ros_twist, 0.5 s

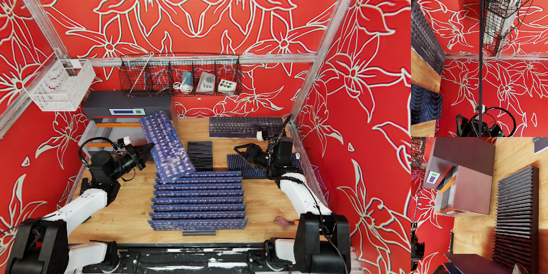R 354 -195 206, 59 74 -33, 11 -48 -87, 55. L 356 160 251, 70 -71 0, 1 0 100, 2. Camera -125 -60 873, 64 1 -76, -1 -100 -2

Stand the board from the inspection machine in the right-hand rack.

right_twist: {linear: {x: 0.004, y: 0.078, z: 0.082}, angular: {x: 0.56, y: 0.22, z: 0.30}}
right_gripper: {position: 0.056}
left_twist: {linear: {x: 0.017, y: -0.115, z: 0.027}, angular: {x: 0.02, y: 0.02, z: -0.57}}
left_gripper: {position: 0.000}
